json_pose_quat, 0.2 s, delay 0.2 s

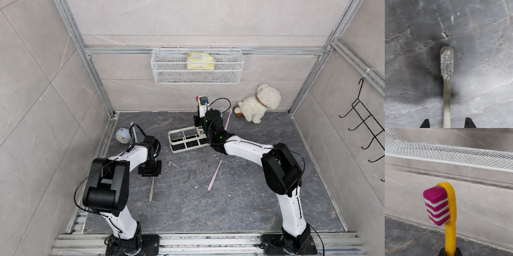R 534 39 251, 96 26 -8, 27 -96 6, 8. L 296 264 30, 7 -1 -100, 0 -100 1, 26. Camera -122 86 885, 64 -1 -77, -1 -100 1
{"right": {"position": [0.534, 0.039, 0.251], "rotation": [0.071, -0.726, -0.119, -0.673], "gripper": 0.008}, "left": {"position": [0.296, 0.264, 0.030], "rotation": [0.006, 0.999, 0.000, 0.034], "gripper": 0.026}}

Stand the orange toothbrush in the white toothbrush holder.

{"right": {"position": [0.530, 0.035, 0.168], "rotation": [0.064, -0.736, -0.121, -0.663], "gripper": 0.000}, "left": {"position": [0.298, 0.265, 0.009], "rotation": [0.002, 1.000, 0.006, 0.000]}}
